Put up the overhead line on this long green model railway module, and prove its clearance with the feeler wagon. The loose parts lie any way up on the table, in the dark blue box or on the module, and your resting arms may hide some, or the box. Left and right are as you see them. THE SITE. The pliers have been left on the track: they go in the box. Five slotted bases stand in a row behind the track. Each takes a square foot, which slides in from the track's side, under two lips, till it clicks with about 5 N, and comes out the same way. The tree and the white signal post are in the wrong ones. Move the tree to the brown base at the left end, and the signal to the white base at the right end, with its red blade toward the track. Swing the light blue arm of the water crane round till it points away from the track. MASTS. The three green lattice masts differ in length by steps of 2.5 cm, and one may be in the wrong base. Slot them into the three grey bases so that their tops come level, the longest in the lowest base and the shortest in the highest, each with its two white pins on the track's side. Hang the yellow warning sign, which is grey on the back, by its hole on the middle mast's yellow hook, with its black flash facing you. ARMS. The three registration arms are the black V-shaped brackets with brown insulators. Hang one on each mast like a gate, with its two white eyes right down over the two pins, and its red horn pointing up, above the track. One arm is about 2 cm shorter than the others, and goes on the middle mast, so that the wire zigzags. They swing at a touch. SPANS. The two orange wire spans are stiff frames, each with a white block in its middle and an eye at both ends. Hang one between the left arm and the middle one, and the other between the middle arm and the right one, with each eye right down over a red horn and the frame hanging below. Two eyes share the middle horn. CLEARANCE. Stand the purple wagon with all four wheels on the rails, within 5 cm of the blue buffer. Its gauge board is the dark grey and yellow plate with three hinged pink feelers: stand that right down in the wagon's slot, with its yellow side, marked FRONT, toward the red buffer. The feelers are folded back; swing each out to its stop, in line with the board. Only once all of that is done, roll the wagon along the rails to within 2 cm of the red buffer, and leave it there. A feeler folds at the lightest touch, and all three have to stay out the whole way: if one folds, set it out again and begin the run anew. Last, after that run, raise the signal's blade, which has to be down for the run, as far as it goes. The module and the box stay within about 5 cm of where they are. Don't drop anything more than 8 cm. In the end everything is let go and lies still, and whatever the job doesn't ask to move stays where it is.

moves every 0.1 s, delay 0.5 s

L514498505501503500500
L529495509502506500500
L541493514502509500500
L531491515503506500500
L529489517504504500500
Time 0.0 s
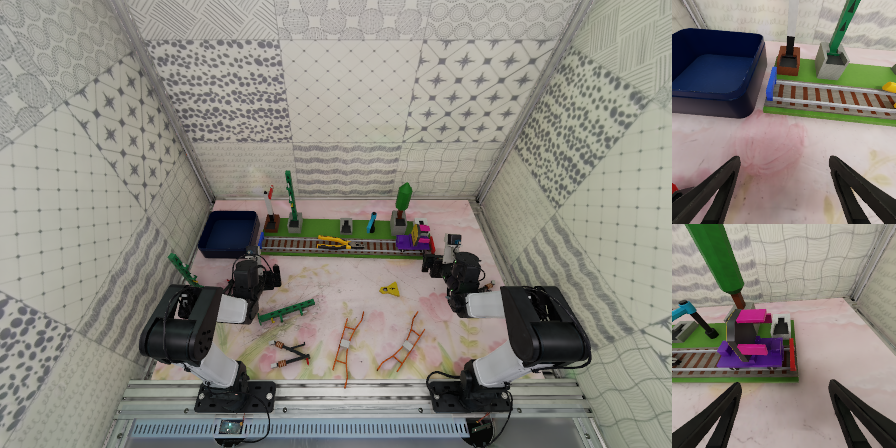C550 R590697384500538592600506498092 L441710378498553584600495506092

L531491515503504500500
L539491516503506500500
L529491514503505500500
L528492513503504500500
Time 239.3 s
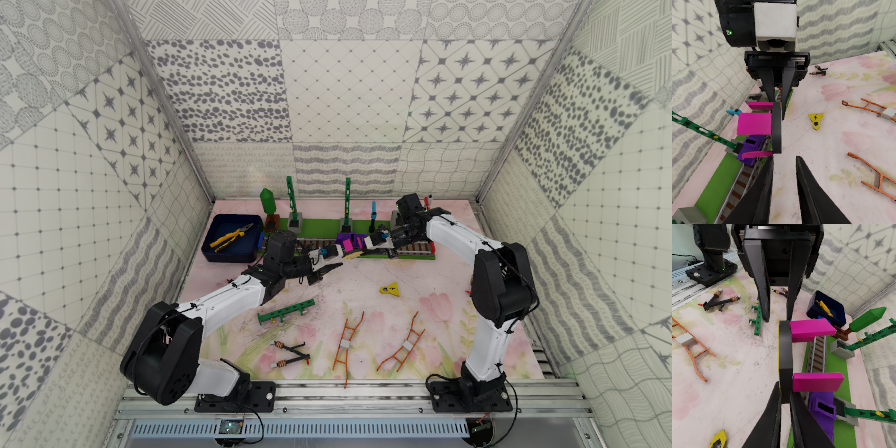C550 R522677370412547492473465590010 L508673361585537538526533409024

L501498503
hold
hold
hold
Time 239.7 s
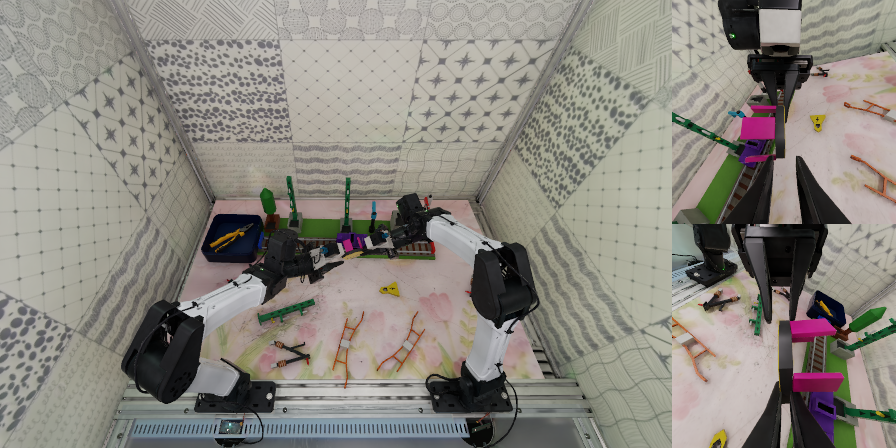C550 R522677370412547492473465590010 L509672363585536539527534410024

hold
hold
L503500501
L505500502
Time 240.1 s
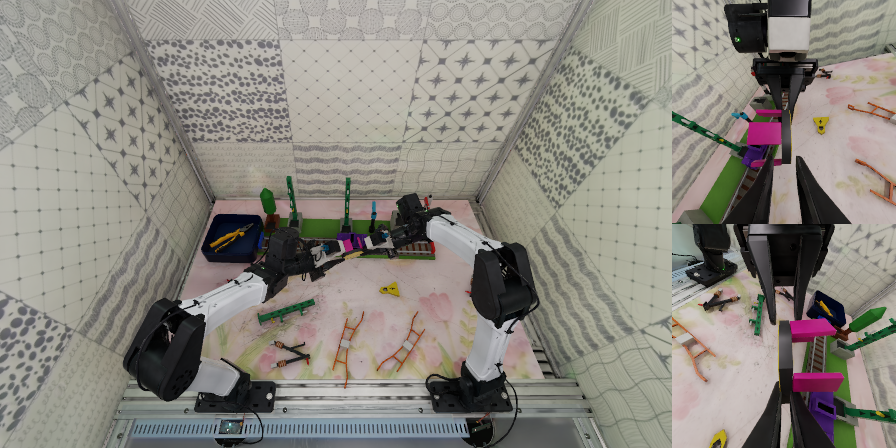C550 R522677370412547492473465590010 L509671364584535540528535411024

L507501503
L506502504
L506502504
L506502504
L504500503
L502499502
L500499502
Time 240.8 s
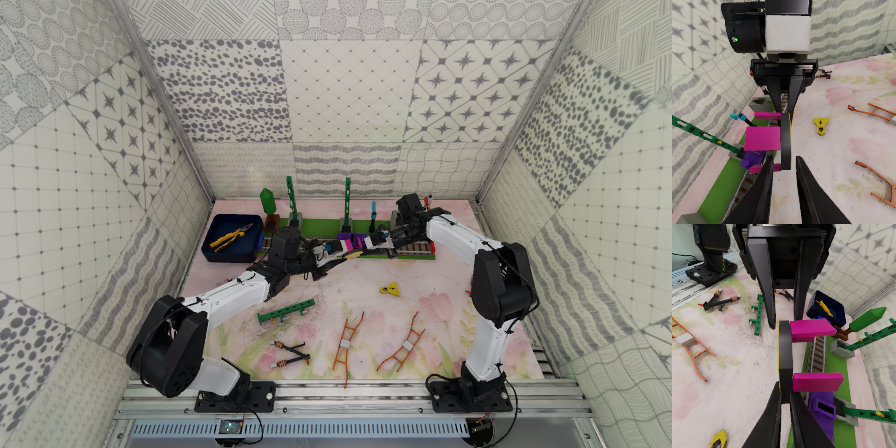C550 R522677370412547492473465590010 L511671364585536540528534410024

L500499502
hold
hold
hold
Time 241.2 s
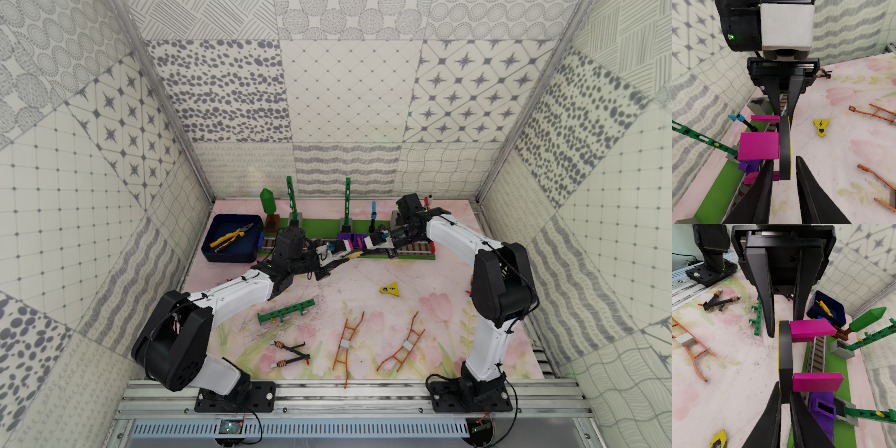C550 R522677370412547492473465590010 L513672365584536540527534410024

hold
L500500500500500500476
L500500500500500500476
L499500500500500500491
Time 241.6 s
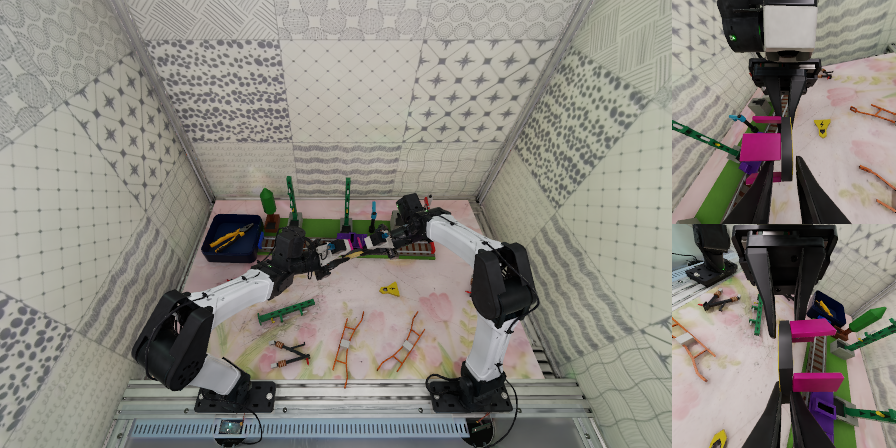C550 R522677370412547492473465590010 L513672365584536540528535410024

L499500501500500500491
L499500501500500500492
hold
hold
hold
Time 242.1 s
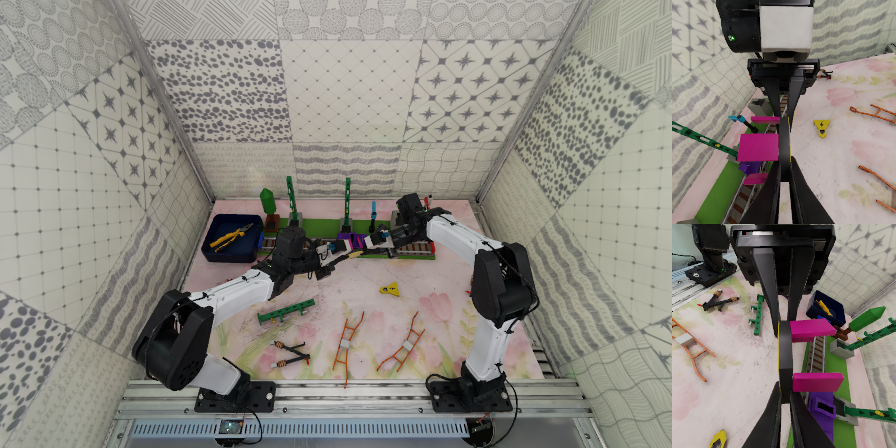C550 R522677370412547492473465590010 L513672365585536540527535410010

hold
R500500499501500500517
R500500499501500500517
R500500499500500500515
hold
L500498499
L500498499
R505498500 L500498499
R510495501 L500498499
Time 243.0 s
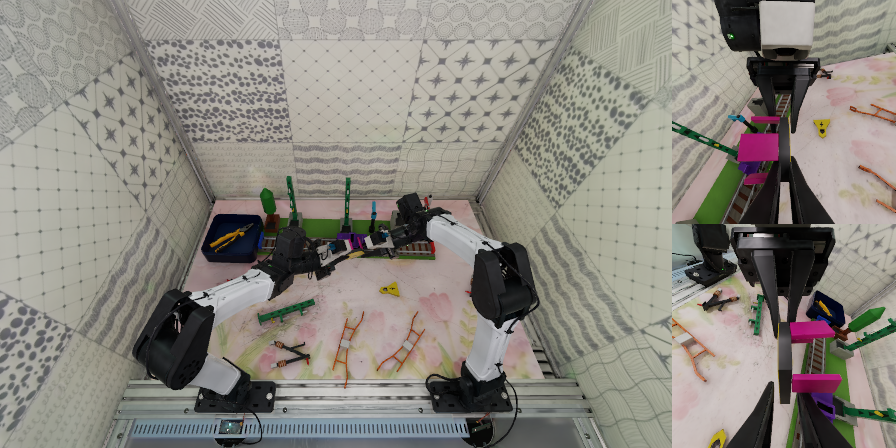C550 R522677370412547492473465590025 L513672365585536540527534410010

R517490501
R525485502
R530485502497506496500 L502500507496493500491
R532490499494512493500 L503502516493485499491
R533493496491517490500 L503503525490478499491
R534493495490520488500 L503508528488474499491
R536495498489522488500 L500510530487472499491
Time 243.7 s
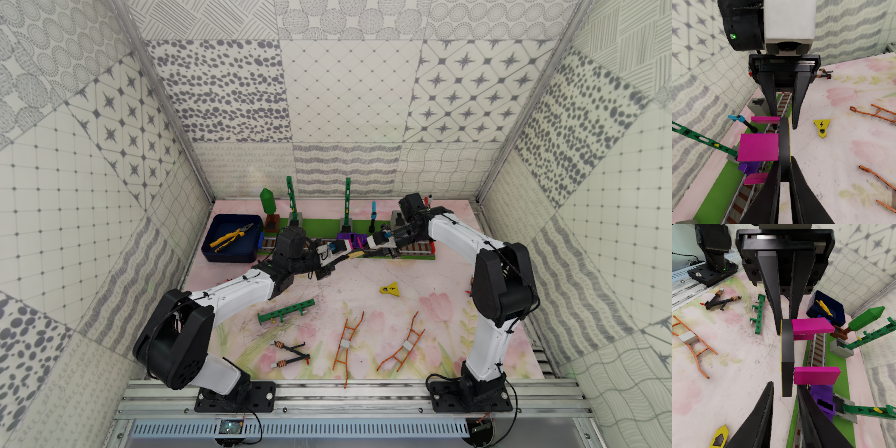C550 R524677370412547491473465590026 L513672365585536540527534410010

R537499499488524488500 L498510531487471499491
R537503499487525488500 L497510531487470499491
R537502500488526488500 L497511531487470499491
R536500502490526489500 L496512529486469500491
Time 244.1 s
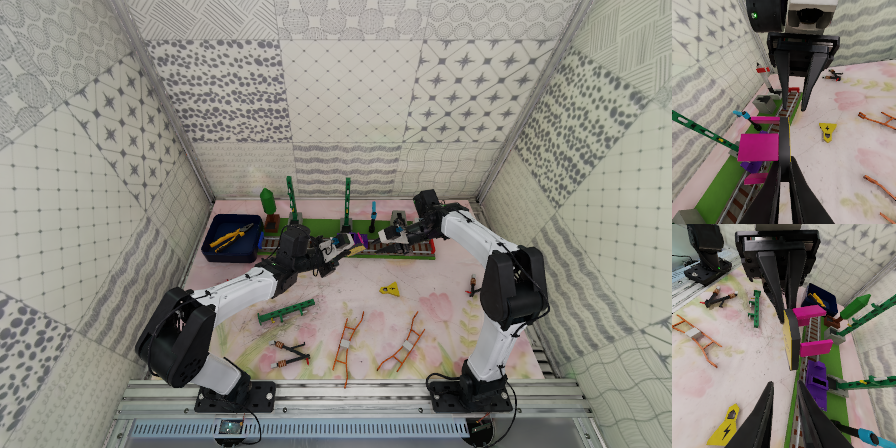C550 R532674372413549497479467592026 L514671368581537545535531412010

R537499502490527490500 L495513529486469500491
R537500503491527491500 L494514528486469500491
R537500503491528491500 L494515527486470500491
R537500504492528492500 L492517526486469501491
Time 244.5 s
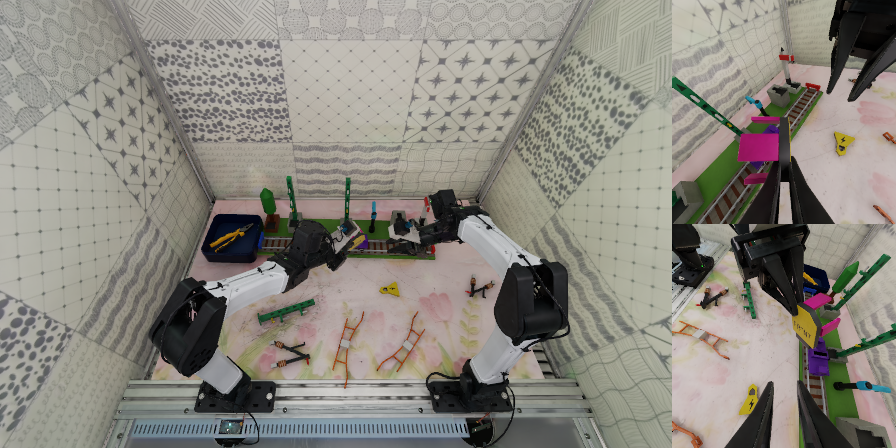C550 R543671371419557511498479598026 L517672378568542560558520421010

R537500504493528493500 L492518524485470501491
R528500504495521494500 L492518523485470502491
R519501504497514495500 L492518522485470502491
R511501504499509496500 L491520520485470503491
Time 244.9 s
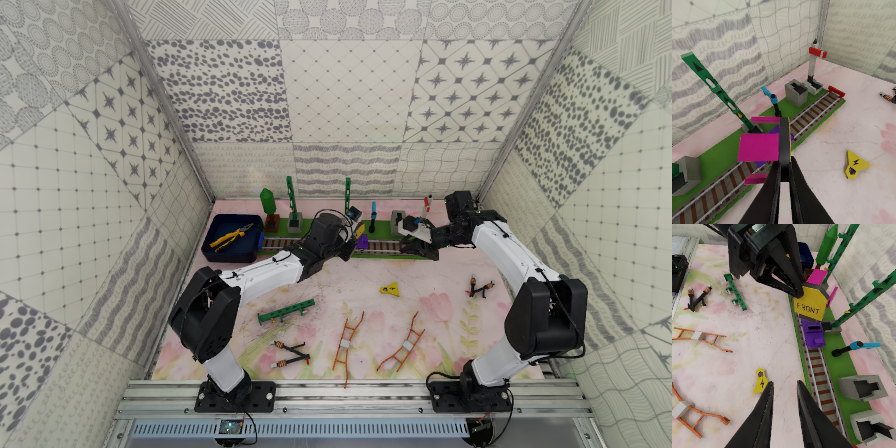C550 R552670371427564523520488597026 L518673386552549570577510436010

R509501503500506496500 L490521518485470503491
R508500503500505497500 L488522509488477504491
R508500503501504497500 L486528502490482505491
R506499502501504497500 L484531497492487506491
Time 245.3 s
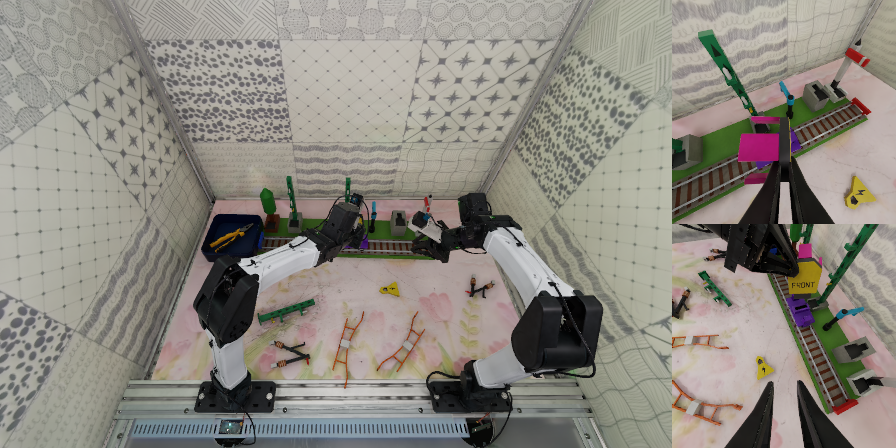C550 R560670371436569533539493592026 L520673395535557575590501457010

R505499502501503498500 L488530499495490506491
R502499501 L491526500497492505491
L493522501498493505491
L494520501498493505491
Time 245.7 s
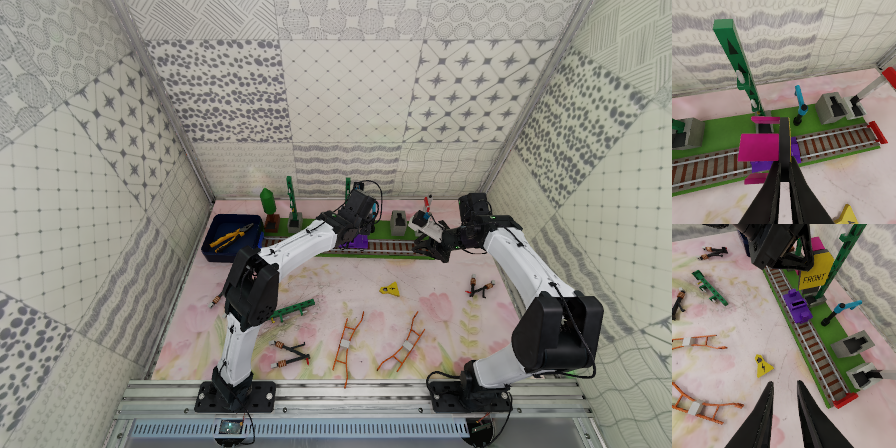C550 R562670371438571534542494590026 L521674403519564574598495479010

L494521502498493505491
L494520502498494505491
L493517501499495505491
L493513500499495505491
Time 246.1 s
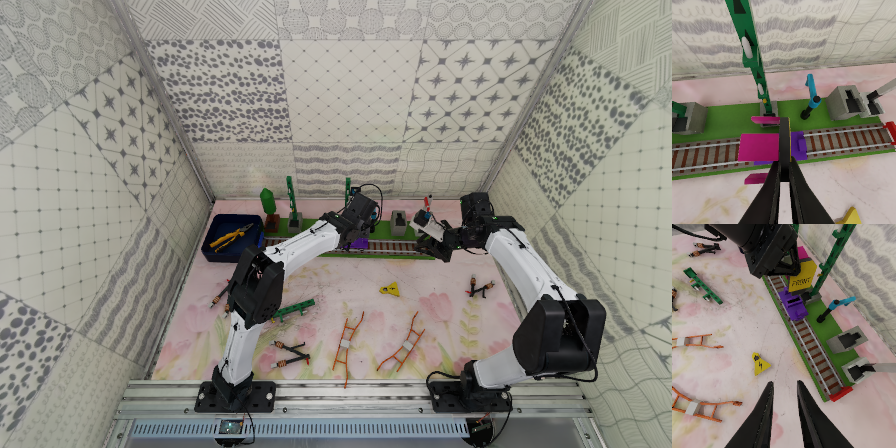C550 R563670372440572536545492589026 L519680402513568572599496486010

L493510500500496504491
L494510500500496505491
L494510500500496505491
L494510500500497505491
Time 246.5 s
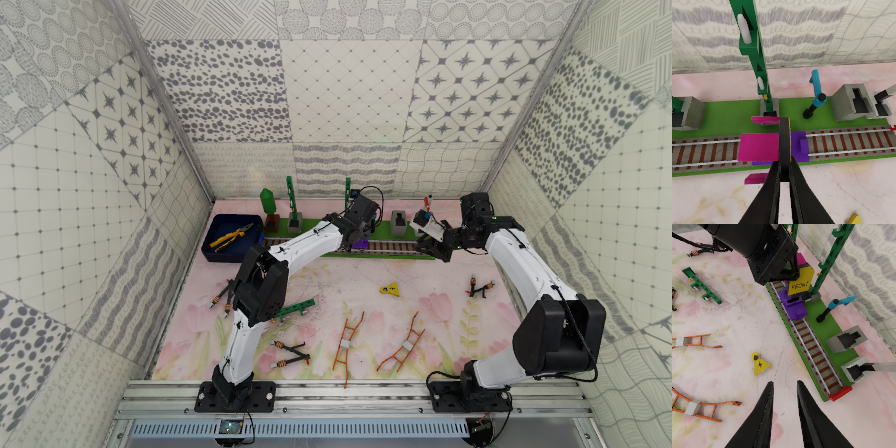C550 R563670372441572537545492589026 L519684403511570571599496489010

L495510500499497504491
L496507500499498503491
L497504499
hold
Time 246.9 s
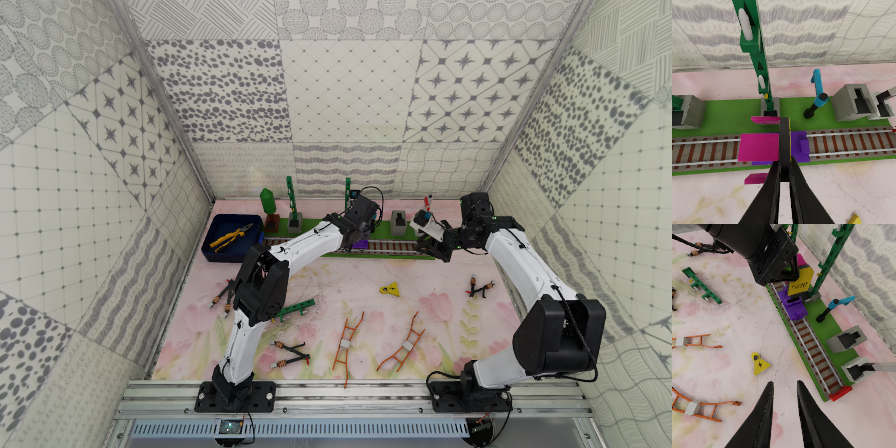C550 R563670372441572537545492589026 L518684403510570571599496490010

L500498500
L501498500
L501498500
L501498500
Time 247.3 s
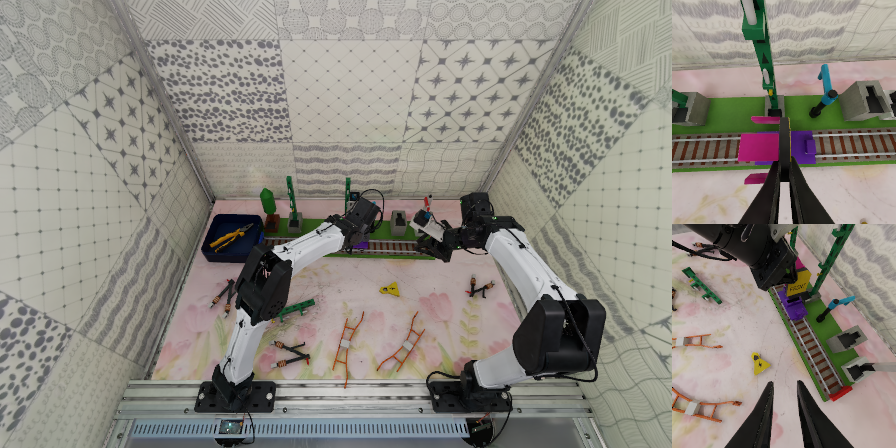C550 R563670372441572537545492589026 L517686403506570571600499493010

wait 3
L502501499
L503503499499501501491
L503503499
L502503500
L500505500
L500506499
L500506499
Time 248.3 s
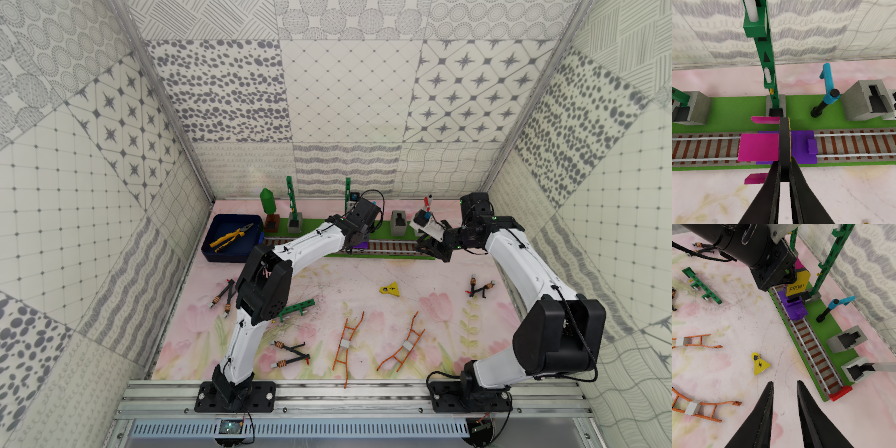C550 R563670372441572537545492589026 L517687403505570571600500493010

L500506500
L500505500
L500503500
hold
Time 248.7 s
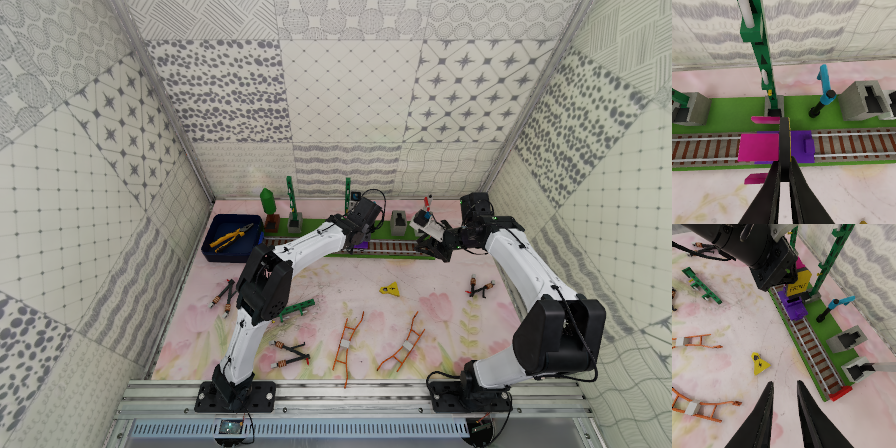C550 R563670372441572537545492589026 L518686403505570571600500493010

hold
hold
L500501500
L500504500
L500507500499500501491
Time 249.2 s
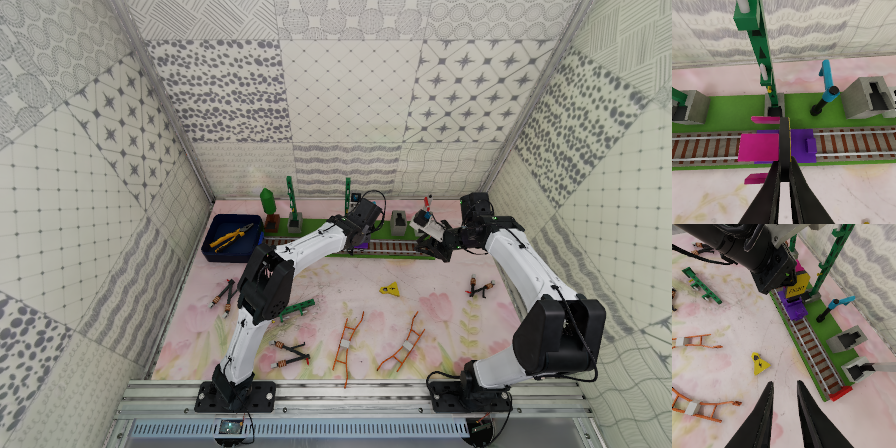C550 R563670372441572537545492589026 L518688402504571570600501493010

L500509500
L500511500
L500511500499500501491
L500511500
L500512500
L500514500501500500491
L500515499502500499491
L499514499
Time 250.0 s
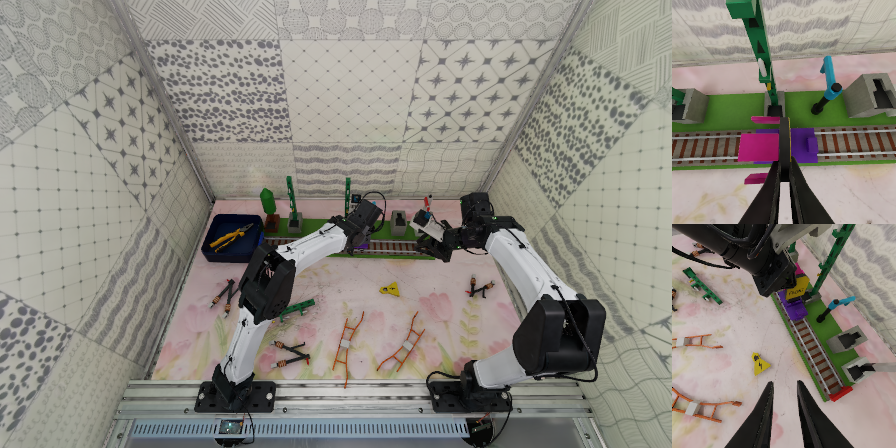C550 R563670372440572537545492589026 L518689402504572570600502493010

L499509499
L500503500
L499502500
L499503499
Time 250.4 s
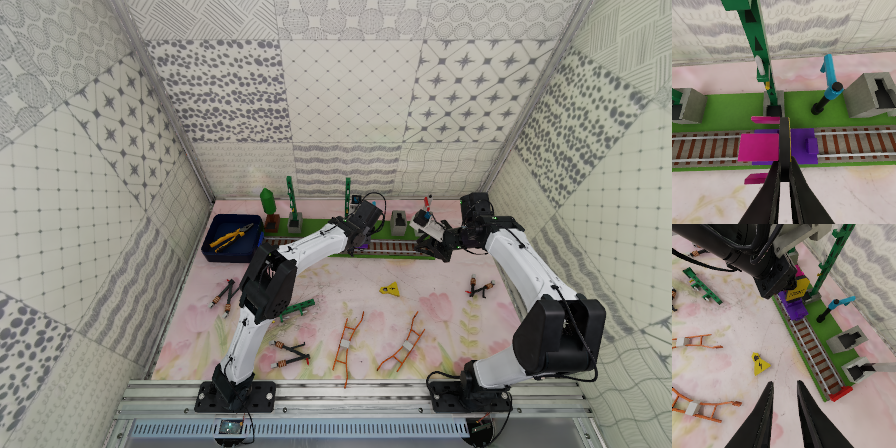C550 R563670372440572536545492589026 L518691403504572570600501493010

L499503499
L499502499
L498501499
L498501499
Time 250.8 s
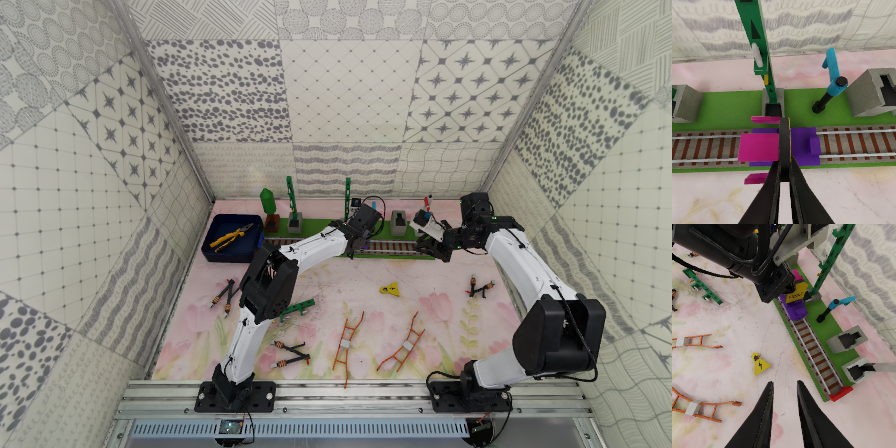C550 R563670372440572536545492589026 L518693403504571570600501493010

L499501499
L500501499
L500501498
hold
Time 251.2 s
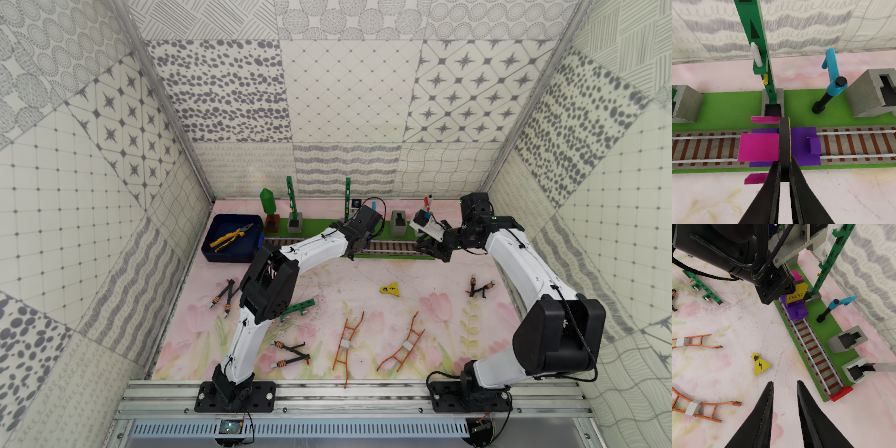C550 R563670372440572536545492589026 L518693403504570571600501493010

L500500499499500500491
L499499501499499500491
L499499501499499500515
L500499500499499500515
L500499500499499500513
hold
L500498501
L501497502
